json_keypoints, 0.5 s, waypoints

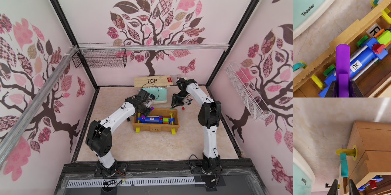R 413 -144 117, -8 39 -92, -100 -7 6, 17. L 341 61 160, 34 -34 -88, -70 -71 1, 19. Camera -128 71 888, 64 -1 -77, -2 -100 -1
{"right": {"points": [422.8, -190.4, 227.4, 431.1, -142.5, 116.2, 394.6, -145.0, 118.4]}, "left": {"points": [300.8, 101.4, 265.1, 327.8, 46.7, 160.0, 355.1, 74.5, 159.7]}}

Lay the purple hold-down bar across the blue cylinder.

{"right": {"points": [422.8, -190.4, 227.7, 430.7, -142.5, 116.5, 395.0, -145.0, 118.7]}, "left": {"points": [293.6, 83.7, 252.1, 324.7, 31.0, 148.4, 340.1, 44.2, 148.3]}}
